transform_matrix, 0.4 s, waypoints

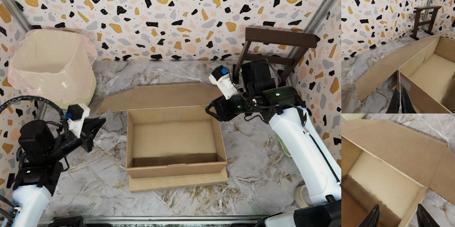R 357 -140 241, 37 50 -78, 59 -78 -22, 49. L 311 217 237, 73 -63 -27, -65 -76 1, 2. Camera -4 -1 850, 48 0 -87, 0 -100 0
right matrix: 0.721 0.588 0.366 0.357 0.380 -0.777 0.502 -0.140 0.580 -0.223 -0.784 0.241; gripper: 0.049
left matrix: 0.207 -0.653 0.728 0.311 -0.166 -0.757 -0.632 0.217 0.964 0.010 -0.265 0.237; gripper: 0.002

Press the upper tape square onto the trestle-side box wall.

right matrix: 0.948 0.125 0.294 0.351 0.109 -0.991 0.072 -0.173 0.300 -0.036 -0.953 0.234; gripper: 0.050
left matrix: 0.129 -0.550 0.825 0.323 -0.142 -0.834 -0.534 0.219 0.981 -0.048 -0.186 0.154; gripper: 0.000
